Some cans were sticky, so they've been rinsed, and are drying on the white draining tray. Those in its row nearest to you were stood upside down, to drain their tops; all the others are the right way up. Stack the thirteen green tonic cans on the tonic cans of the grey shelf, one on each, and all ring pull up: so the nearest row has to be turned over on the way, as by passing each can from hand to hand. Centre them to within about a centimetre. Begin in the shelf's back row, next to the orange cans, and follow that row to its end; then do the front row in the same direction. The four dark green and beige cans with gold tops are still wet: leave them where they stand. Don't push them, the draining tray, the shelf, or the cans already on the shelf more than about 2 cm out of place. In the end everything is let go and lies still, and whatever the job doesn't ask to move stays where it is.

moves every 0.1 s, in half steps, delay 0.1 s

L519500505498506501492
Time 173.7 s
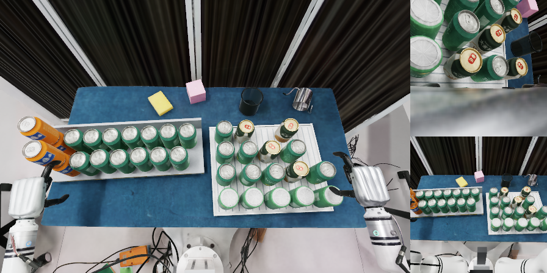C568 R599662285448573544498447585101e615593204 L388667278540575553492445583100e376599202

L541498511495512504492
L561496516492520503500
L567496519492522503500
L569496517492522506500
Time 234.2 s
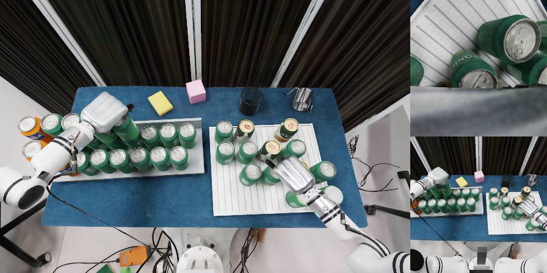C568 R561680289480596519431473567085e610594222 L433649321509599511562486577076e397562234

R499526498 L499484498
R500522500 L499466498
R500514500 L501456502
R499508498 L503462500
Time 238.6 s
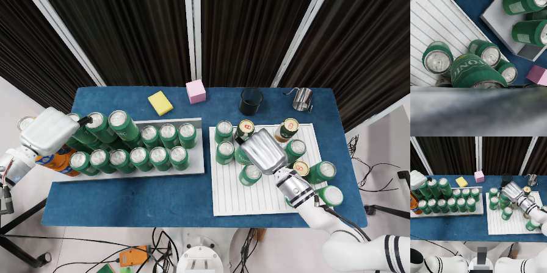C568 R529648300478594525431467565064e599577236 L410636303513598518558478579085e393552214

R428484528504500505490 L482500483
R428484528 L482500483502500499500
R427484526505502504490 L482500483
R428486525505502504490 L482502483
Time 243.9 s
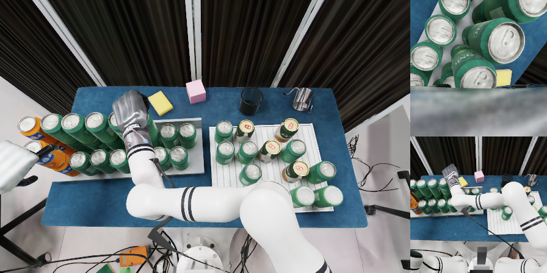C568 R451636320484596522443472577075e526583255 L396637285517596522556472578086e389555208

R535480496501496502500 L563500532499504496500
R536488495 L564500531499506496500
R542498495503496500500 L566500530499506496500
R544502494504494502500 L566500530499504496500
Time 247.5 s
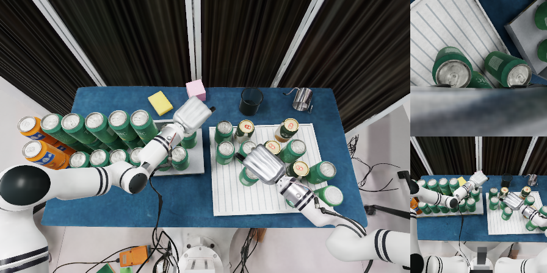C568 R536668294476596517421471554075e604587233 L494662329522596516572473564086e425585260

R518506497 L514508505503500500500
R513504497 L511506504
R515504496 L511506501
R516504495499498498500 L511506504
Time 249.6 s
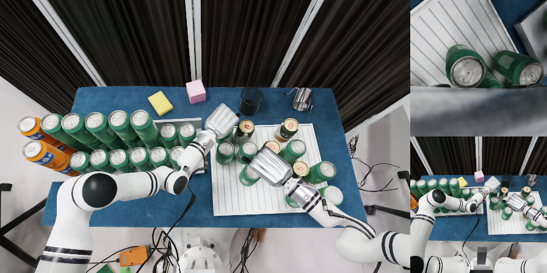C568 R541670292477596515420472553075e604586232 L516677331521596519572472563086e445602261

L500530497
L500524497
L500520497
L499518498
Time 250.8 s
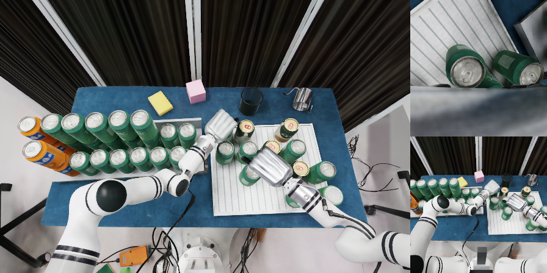C568 R541670292477596515420472553075e604586232 L516685331520596519572472563086e447610259

L502502499499500498460
L502502499499500498460
L500502500500500500460
L500500500500500500460
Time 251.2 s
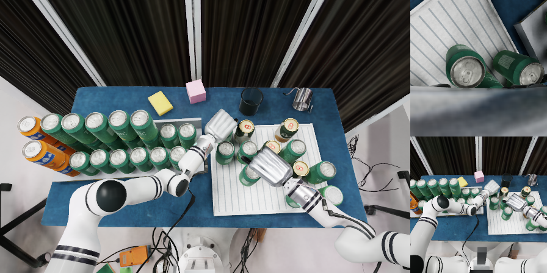C568 R541670292477596515420472553076e604586232 L516685331521596518572472563063e447610259

L500500500500500500460
L500500500500500500460
L500480500
L500458500
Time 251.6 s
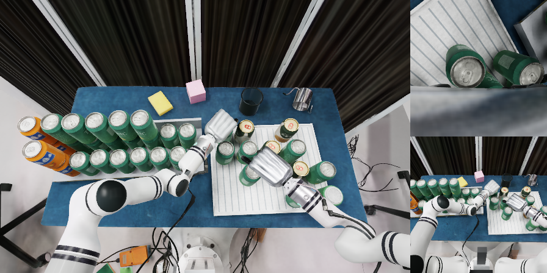C568 R541670292477596515420472553076e604586232 L516685330520596518573473563063e446607260

L501420504
L502394509
L489382516506498498490
L476382518507496500490
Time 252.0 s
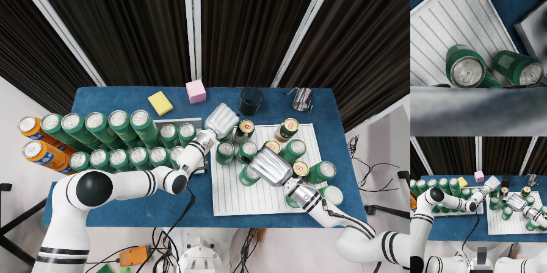C568 R541670292477596515420472553076e604586232 L515669330520596517573474563063e442594261

L455394514507494500490
L446404506506494498490
L442424500506492498490
L442436497506490498490
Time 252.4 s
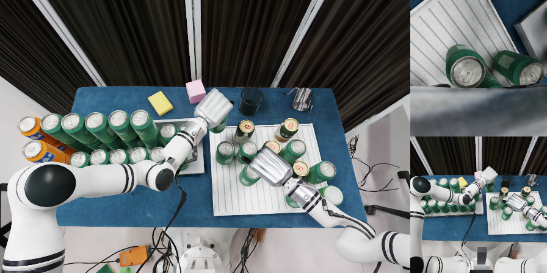C568 R541670292477596515420472553076e604586232 L505651331519596521571472565063e435579260

L441450492503492498490
L438456492503492498490
L434464493503492498490
L435470492503492498490
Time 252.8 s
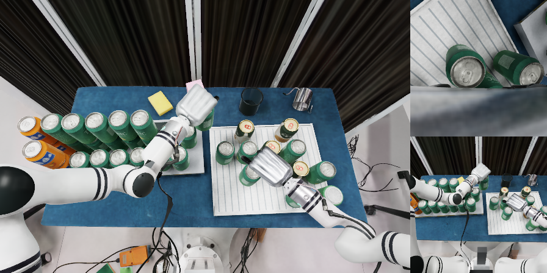C568 R541670292477596515420472553076e604586232 L493644328519596523567471568063e426572257

L431480490502492499490
L433484488502492499490
L435490492500492500490
L441492492500494500490
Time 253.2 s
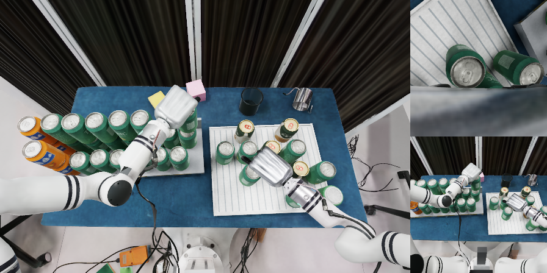C568 R541670292477596515420472553076e604586232 L480643325518596523563471572063e418568253

L447496493500496500490
L452502494500496500490
L470498498
L479500499
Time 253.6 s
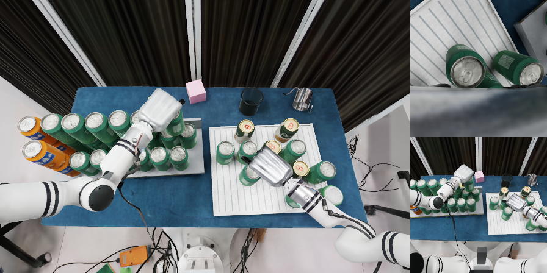C568 R541670292477596515420472553076e604586232 L471644323517596521561473574063e412567250

L479502499502498499490
L477504500
L485504504
L491504505
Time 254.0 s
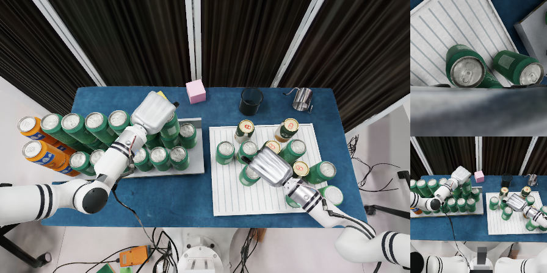C568 R541670292477596515420472553076e604586232 L467646323517596521561473574063e410569249

L491506505
L494502505
L495502506
L496504505
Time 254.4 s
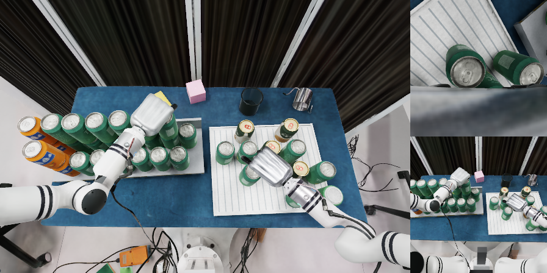C568 R541670292477596515420472553076e604586232 L466649322517596521561473574063e409571249

L496504505
L496498505
L498498504
L497498502
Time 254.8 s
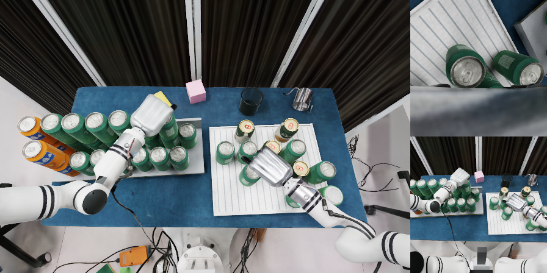C568 R541670292477596515420472553076e604586232 L466650323517596522561472574063e408572250

hold
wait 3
R500510490500500500512 L500498503500498500527
R500522477500500500512 L500498503500498500527
R500536480500500500508 L501498502500500500520
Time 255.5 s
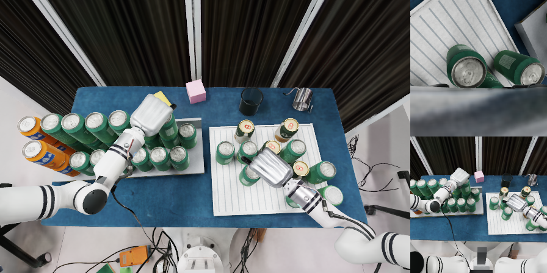C568 R541672290477596516420472553083e605589231 L466649323517596523560472575074e409572250

R498544491500500500505 L502502499498500501505
R498542497
R496540498
R497534500 L499482498
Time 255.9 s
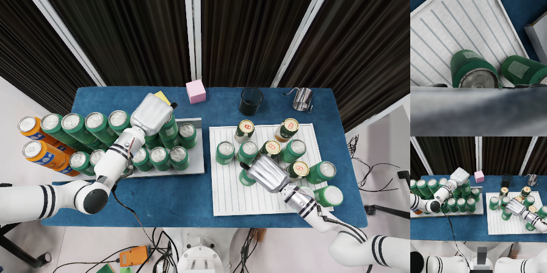C568 R541680290477596516420472554085e605596231 L466649323517596522560472575076e409570249

R499530498 L499464498
R499520498 L503456500
R496512498 L504464499
R496506498 L503472498
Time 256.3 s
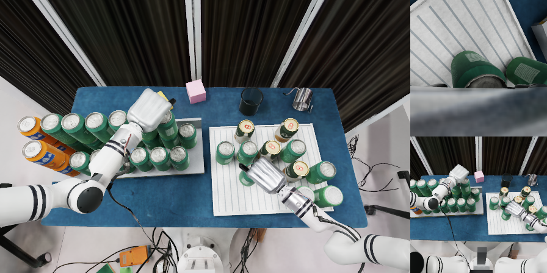C568 R541684290477596516420472553085e604600232 L465642323516596522560472575076e409565247

R499504498 L502478499
R499504498 L502482499
R496504498 L502484499
R496504498 L503486498
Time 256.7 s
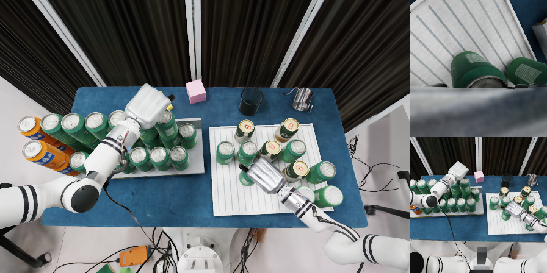C568 R541685289477596516420472553085e604601232 L465638323516596522560472575076e409562245

R499504498 L503486498
R500506500 L503486498
R499504498 L502492499
hold
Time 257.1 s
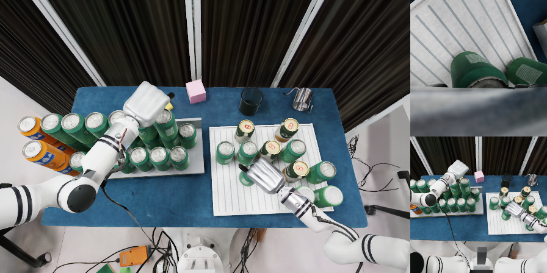C568 R541685290477596516420472554085e604601232 L465635323516596522560472575076e409560243

hold
hold
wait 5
R500500500500500500460 L500500500500500500512
R500500500500500500460 L500500500500500500512
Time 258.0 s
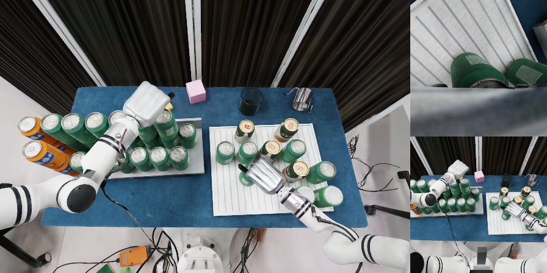C568 R541685289477596516420472553070e604602232 L466636323517596522560472575081e409560243

R500500500500500500460 L500500500500500500507
R500500500500500500460
R500500500500500500460
R500500500500500500460
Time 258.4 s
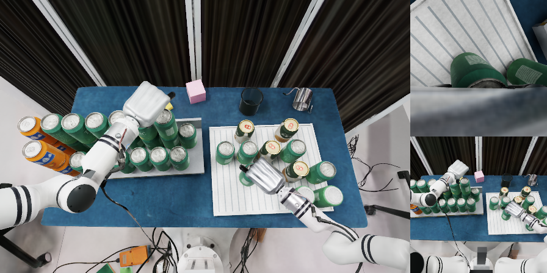C568 R541685289477596516420472553064e604601232 L466636323517596522560472575085e409559243

R500480500 L490496490
R500458500 L477492480
R500432507 L463490475
R500420510 L458492475502500499500
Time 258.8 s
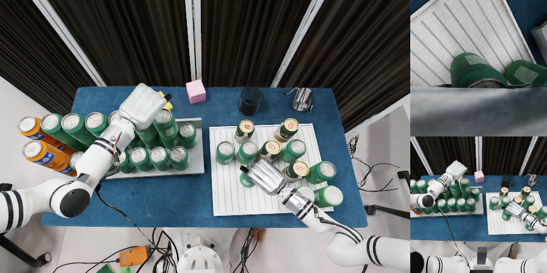C568 R541679288477596514420473554064e605595231 L462634320517596522560472575085e406558240

R499426508 L462494477
R492428506500502500490 L454498477
R484424502498502501490 L449498473502498499500
R484438505 L457502480
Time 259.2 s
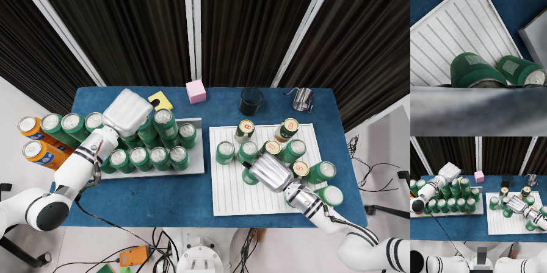C568 R540665288478597513420474555064e604582230 L453634314519596522560471575085e400557233

R475450514498500501490 L454500480
R462448519496502501490 L444500473503498500500
R448440530500504503490 L431504470
R447450536 L434506470501496502500
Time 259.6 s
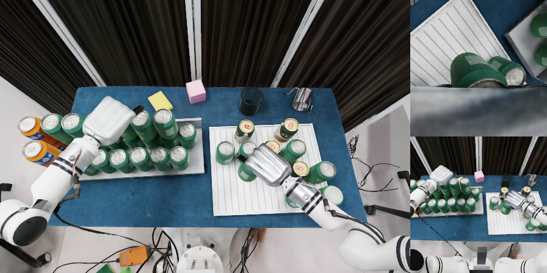C568 R533656291478597511421476557064e601573232 L443634309520595523559470575085e396556226

R445458540500504503490 L434506473502496503500
R445462543 L438506472
R442466542500504503490 L438504475501496502500
R442470542501506502490 L436502476502494503500
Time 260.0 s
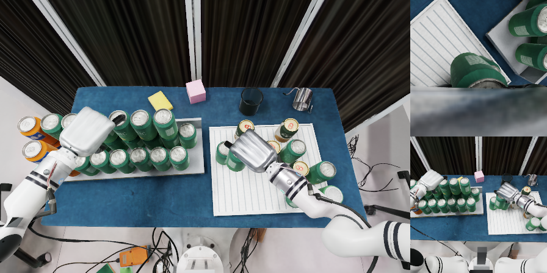C568 R523651299478597510423476560064e594569238 L431635303519595524557470576085e393555219

R439472545502506503490 L438504475
R439474545502506503490 L438504472
R440474546504506502490 L436504473501496504500
R439474545504506502490 L436502473
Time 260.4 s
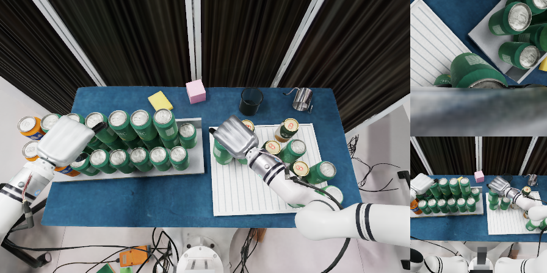C568 R512647307478597511426477563064e583567246 L420635298518595525555470578085e391554213

R439476545504508502490 L438502472
R436478544506510501490 L435504472
R436480542506510501490 L437504470500498503500
R439484539506510501490 L438502469
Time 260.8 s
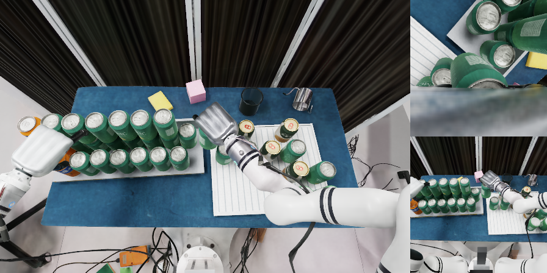C568 R500645315480597514430476567064e569567252 L408636292518595525554470578085e391553210

R447488536506510501490 L440502471
R450490533507508500490 L442502471498498504500
R458494527507508500490 L448504472
R463498524506508501490 L452502474
